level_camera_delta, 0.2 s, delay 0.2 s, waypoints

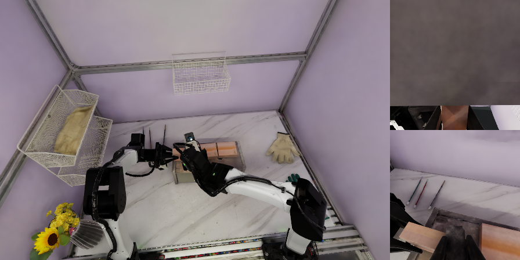R -34 653 423, -28 42 86, 95 -3 32, 22. L -98 705 426, 100 6 4, -4 2 100, 20. Camera 882, -1 78 63, 100 2 0

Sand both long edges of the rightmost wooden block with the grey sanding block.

R436510498497497501478 L499500501499500500480
